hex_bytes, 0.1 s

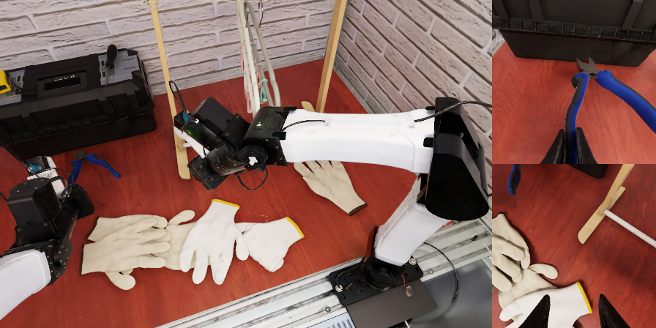R -90 549 389, -47 79 39, 63 0 77, 46. L -395 608 368, -29 47 83, 93 -7 37, 12. Camera 721, 0 81 59, 100 0 0

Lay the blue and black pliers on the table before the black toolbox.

8068077FB8008008007EE7A471C8B4803817857FF2
